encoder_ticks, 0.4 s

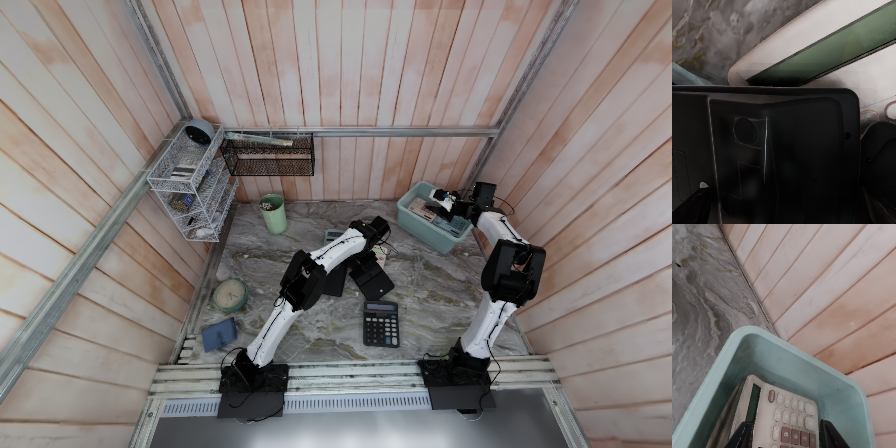R joints -15 115 93 -17 -50 -69, 539 -319 206, 68 61 -40, 72 -45 53, 38. L joints -45 140 126 -65 -15 3, 398 -31 59, 33 7 -94, -68 -67 -28, 86. Camera -120 66 893, 63 -2 -78, -3 -100 0
1875,3359,3105,1850,1476,1267,38,1536,3642,3481,1307,1872,2084,86

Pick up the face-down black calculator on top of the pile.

1877,3353,3106,1845,1488,1278,38,1536,3641,3481,1307,1873,2084,87
